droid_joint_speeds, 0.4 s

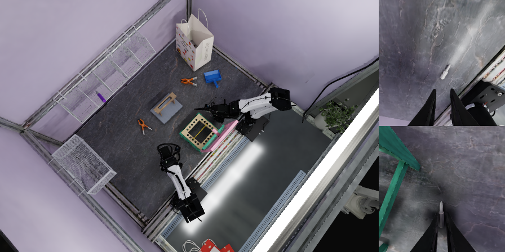R joints 41 65 22 -24 9 17, 186 -175 15, 40 15 -91, 37 -93 1, 14. L joints -20 66 39 -63 2 42, 147 241 64, -1 -3 -100, -90 -44 2, 24. Camera -11 290 1498, 18 -20 -96, -74 -67 0

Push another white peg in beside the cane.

[0.00, 0.00, 0.00, 0.00, 0.00, 0.00, 1.00, 0.19, -0.03, 0.00, -0.04, 0.13, -1.07, 0.74]
